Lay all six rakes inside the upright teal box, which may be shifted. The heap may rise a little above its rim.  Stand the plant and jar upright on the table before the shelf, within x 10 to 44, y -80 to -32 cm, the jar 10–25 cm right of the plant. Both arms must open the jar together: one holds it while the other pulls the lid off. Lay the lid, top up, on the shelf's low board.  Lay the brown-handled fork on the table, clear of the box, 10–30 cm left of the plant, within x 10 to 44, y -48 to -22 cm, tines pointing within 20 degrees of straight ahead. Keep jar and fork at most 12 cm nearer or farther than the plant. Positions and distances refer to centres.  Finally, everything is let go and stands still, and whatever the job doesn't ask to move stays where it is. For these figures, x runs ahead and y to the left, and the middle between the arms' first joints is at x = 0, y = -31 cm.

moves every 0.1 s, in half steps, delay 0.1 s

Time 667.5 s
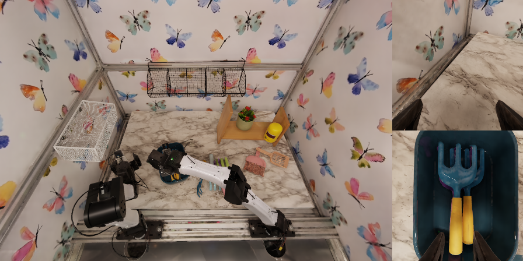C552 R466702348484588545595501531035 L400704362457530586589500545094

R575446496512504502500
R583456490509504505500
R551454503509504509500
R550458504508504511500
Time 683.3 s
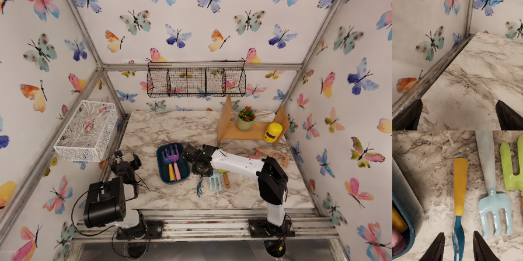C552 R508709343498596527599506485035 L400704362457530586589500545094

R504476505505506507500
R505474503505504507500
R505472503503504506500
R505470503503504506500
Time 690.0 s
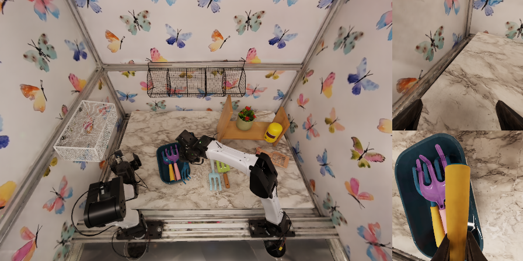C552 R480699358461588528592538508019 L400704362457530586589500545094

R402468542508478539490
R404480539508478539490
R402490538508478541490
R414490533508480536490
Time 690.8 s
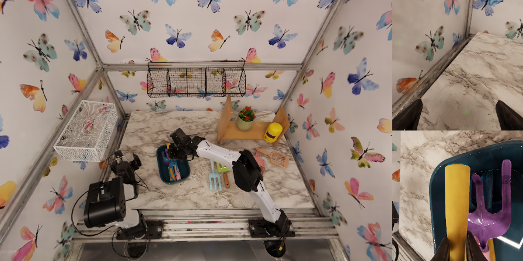C552 R462707365440577522580557520019 L400704362457530586589500545094

R477512513508496514490
R481512510507496513490
R483512511508496511490
R484512509506496510490
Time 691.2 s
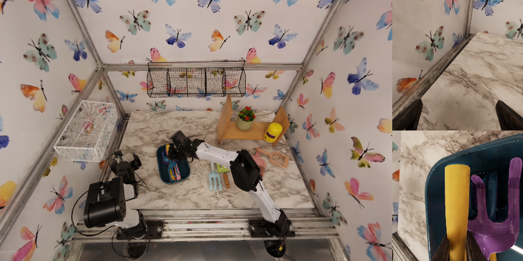C552 R461711365438576521578558521019 L400704362457530586589500545094

R486510513507498508490
R488510514507500508490
R490512515508500507490
R491518516508502507490
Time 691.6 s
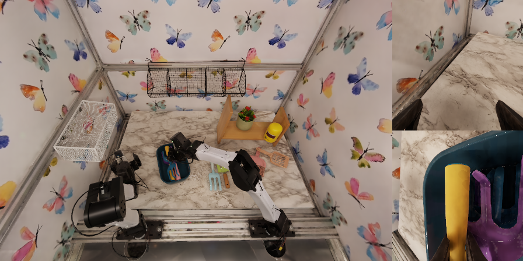C552 R459713365436574520576561522019 L400704362457530586589500545094

R494520515507502504490
R498520512506502501490
R500520512
R501518510
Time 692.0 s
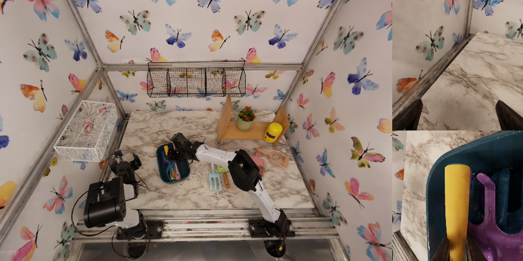C552 R458713365434572521575562523019 L400704362457530586589500545094

R503518511
R503518511
R504518509
R504516505
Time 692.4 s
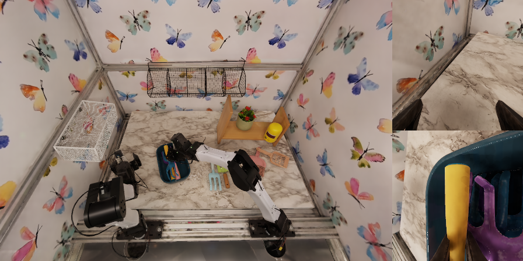C552 R458714366433571523574562524019 L400704362457530586589500545094

R506512501
R504502497
R501496494
R498494495
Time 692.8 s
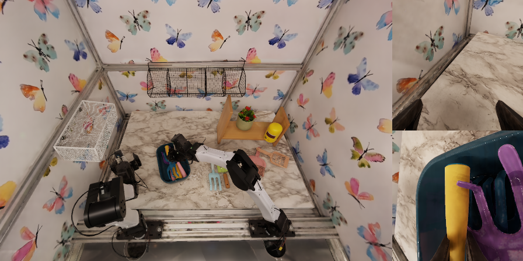C552 R459716367435572523576561524019 L400704362457530586589500545094

R498494495
R498494495
R498494495
R500494496
R499494497
R501494498
R501494498
R501494498
R501496498
R501494498
R501496498
R501494498
R501494498
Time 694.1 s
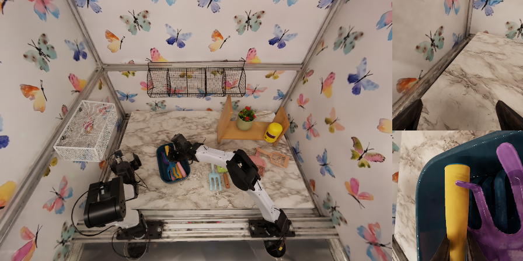C552 R459716367435572523576561524019 L400704362457530586589500545094

R500494500
R499494502
R499494502
R499494502502500501518
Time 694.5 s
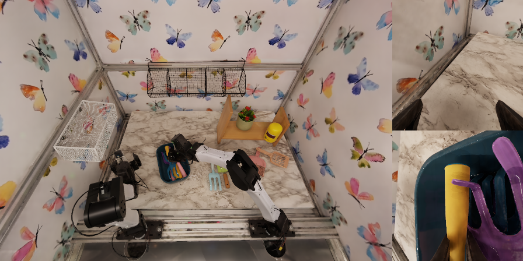C552 R459716367435573522576561523019 L400704362457530586589500545094

R499494502502500501518
R501494503502500501516
hold
hold
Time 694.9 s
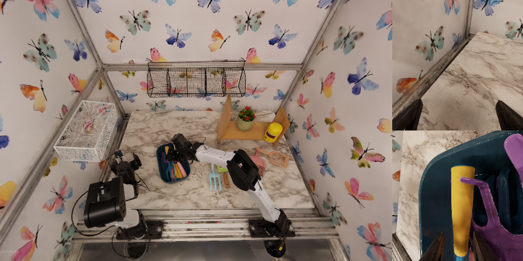C552 R459715366434572522575561524035 L400704362457530586589500545094

hold
R513480505502500496500
R526458510503500490500
R547422514504500484500
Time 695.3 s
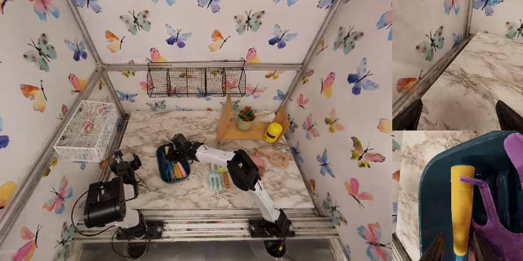C552 R460715366436574521577560524035 L400704362457530586589500545094

R561384526510502482500
R571378525514504483500
R576384516518504485500
R578410504519506483500
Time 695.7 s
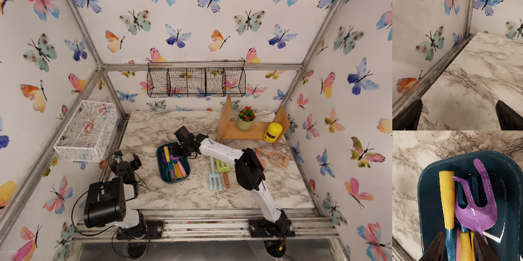C552 R470705368445580523583551523035 L400704362457530586589500545094

R581448494516508479500
R587478486515510476500
R590492485515512476500
R561490497515508485500
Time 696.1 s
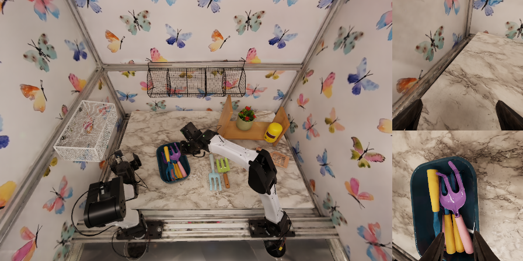C552 R484698366456585529590538522035 L400704362457530586589500545094

R556480501517508486500
R560474503518510487500
R577478496519512483500
R558476502517510489500
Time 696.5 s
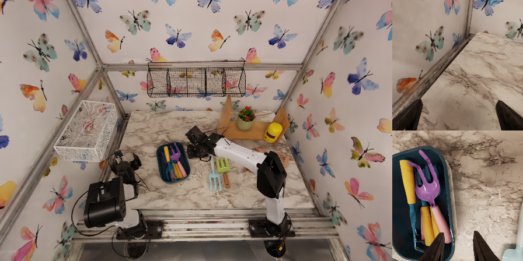C552 R495699363468589533594527520035 L400704362457530586589500545094

R557478504517510489500
R563482502517510486500
R580488496517512482500
R558484502516510488500
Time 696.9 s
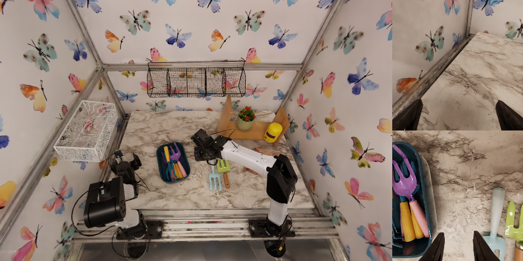C552 R506698360478590538597516517035 L400704362457530586589500545094

R554498505516510488500
R554516505516510488500
R561532501515510485500
R541518509515508492500
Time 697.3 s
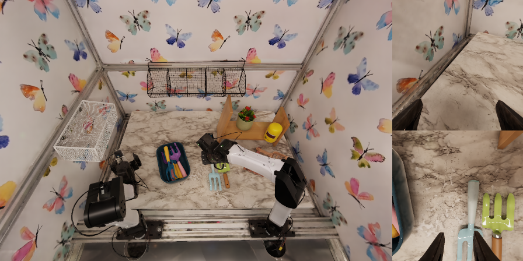C552 R520703356492591541599503513035 L400704362457530586589500545094

R515512519516506500500
R497510526517504507500
R492518523514502508500
R493518521514502508500
